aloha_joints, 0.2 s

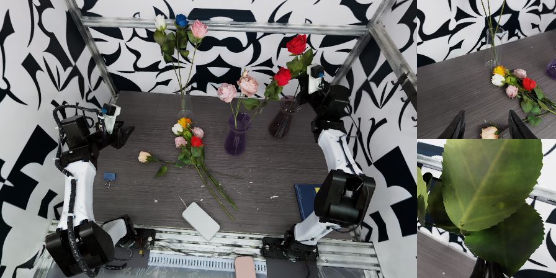R joints -10 97 79 16 -29 -13, 531 -308 355, 94 33 -3, 33 -92 23, 2. L joints 24 64 56 -26 42 26, 338 325 263, 82 -39 -42, -43 -90 1, 46. Camera -121 -2 928, 54 3 -84, 6 -100 1
[0.414, 1.121, 0.974, -0.450, 0.730, 0.449, 0.50, -0.168, 1.687, 1.371, 0.281, -0.504, -0.234, 0.03]

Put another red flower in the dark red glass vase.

[0.414, 1.121, 0.974, -0.450, 0.730, 0.449, 0.50, -0.171, 1.743, 1.414, 0.295, -0.499, -0.215, 0.00]
